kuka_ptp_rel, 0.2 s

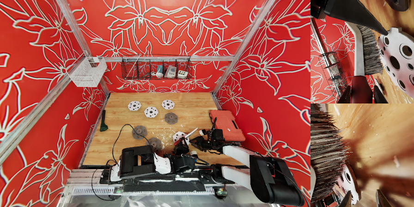R joints -5 72 15 -11 -44 31, 203 -202 29, 33 68 -65, -31 -58 -76, 35. L joints -84 118 54 37 -63 82, 196 -112 99, 93 -30 -22, -11 33 -94, 30. Camera -60 64 791, 64 1 -76, 0 -100 -1

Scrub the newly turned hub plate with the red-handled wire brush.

R: PTP_REL {A1 0.51, A2 0.78, A3 0.03, A4 0.30, A5 0.10, A6 0.13}
R: GRIP(35.8)
L: PTP_REL {A1 -0.07, A2 0.73, A3 -0.14, A4 -0.77, A5 0.78, A6 -0.22}
L: GRIP(0.0)
